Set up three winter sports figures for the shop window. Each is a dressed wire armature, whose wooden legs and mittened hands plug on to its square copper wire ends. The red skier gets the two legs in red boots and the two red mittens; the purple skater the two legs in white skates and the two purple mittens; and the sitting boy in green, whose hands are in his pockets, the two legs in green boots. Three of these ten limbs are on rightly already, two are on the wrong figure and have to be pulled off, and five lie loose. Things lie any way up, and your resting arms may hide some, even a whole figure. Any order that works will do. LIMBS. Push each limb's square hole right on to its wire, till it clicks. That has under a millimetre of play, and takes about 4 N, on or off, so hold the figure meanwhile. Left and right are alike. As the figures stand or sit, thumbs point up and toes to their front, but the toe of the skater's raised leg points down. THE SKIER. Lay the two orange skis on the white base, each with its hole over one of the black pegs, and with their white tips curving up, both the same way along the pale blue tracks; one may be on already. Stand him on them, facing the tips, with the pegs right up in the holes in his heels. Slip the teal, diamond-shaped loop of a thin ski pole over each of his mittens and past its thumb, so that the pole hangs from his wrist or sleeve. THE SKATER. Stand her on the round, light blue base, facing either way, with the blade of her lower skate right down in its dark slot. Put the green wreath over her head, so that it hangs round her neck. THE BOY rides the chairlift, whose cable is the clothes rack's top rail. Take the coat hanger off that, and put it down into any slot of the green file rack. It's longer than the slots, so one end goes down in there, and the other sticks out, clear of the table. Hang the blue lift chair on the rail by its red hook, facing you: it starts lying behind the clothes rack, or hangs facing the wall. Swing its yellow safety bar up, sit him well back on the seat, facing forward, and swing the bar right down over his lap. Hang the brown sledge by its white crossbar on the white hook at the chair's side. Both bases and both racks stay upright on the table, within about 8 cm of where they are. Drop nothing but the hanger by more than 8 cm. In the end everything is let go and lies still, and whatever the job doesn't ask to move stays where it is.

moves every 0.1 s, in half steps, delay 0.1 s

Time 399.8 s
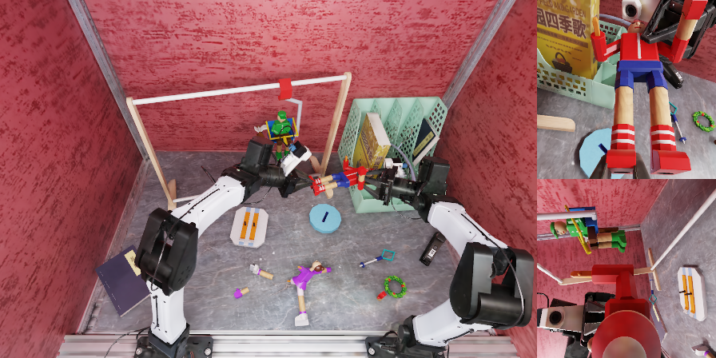C551 R571663383415521548516598486026 L536663380592534518525480405017

L500500500500500502514
L500500500500500502511
L500500500500498502509
hold
hold
L496498502
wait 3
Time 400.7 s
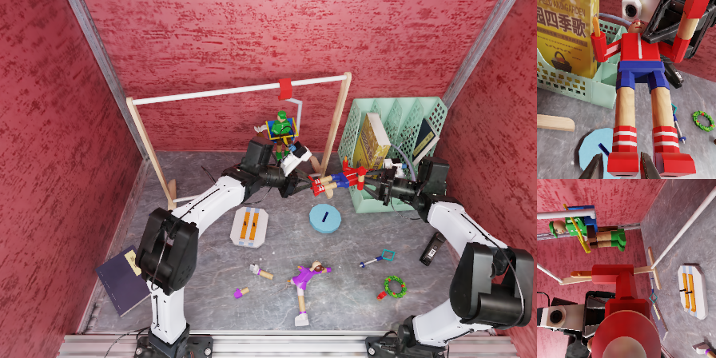C551 R570663383414521547515598485026 L536663380592535518525480405027

hold
hold
L498496498
L500494498
L500494498
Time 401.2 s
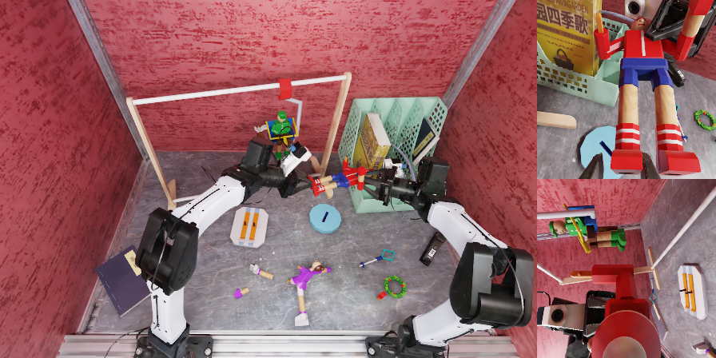C551 R570663383414521547515598485026 L536664381592536518527480406027

L500494498
L500494498
L500494498
L500494498
L500494498
L481488494
L463480490
L442476474498502500500
L429478465496504502500
R510492499507502495490 L468514436487506509500
R521486496513504491490 L515546411480510516500
R542476484524506482490 L555578393475510524500
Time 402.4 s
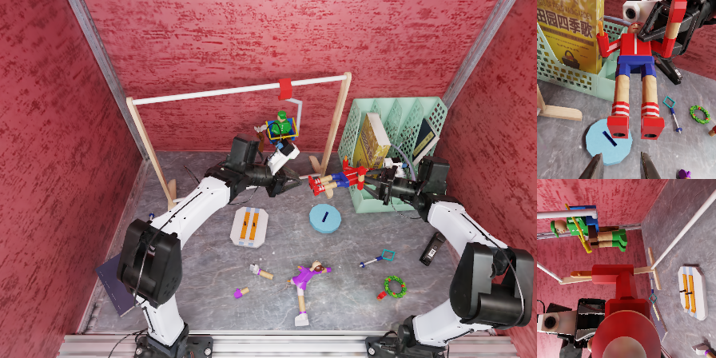C551 R571662383414520547516598487026 L527658375591536519527482406027

R559468472531508477490 L572592391473508529500
R571468459535510469490 L568592402474498534506
R568474449536508465490 L561584414476492536506
R559492438532506463490 L563582420480486538506
R555506433528506461490 L565586420482484540500
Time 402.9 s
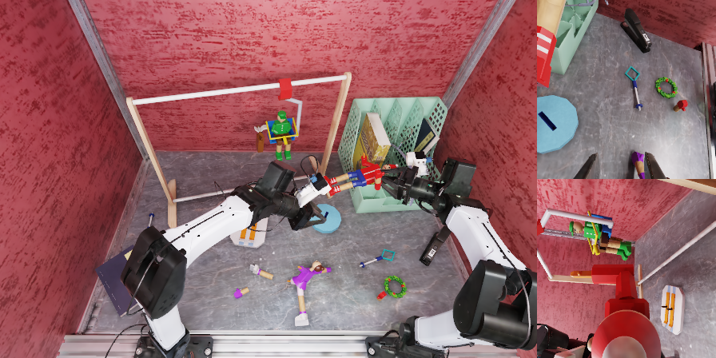C551 R582655379421522558532594508026 L544670352585553506522475406033

R550516429526506460490 L568588425486480543500
R548524427524506458490 L573590433487476545500
R544528426520506458490 L579586440493474546505
R540534428518506458490 L579584440497472544505
R537534429516506459490 L577584440504472541506
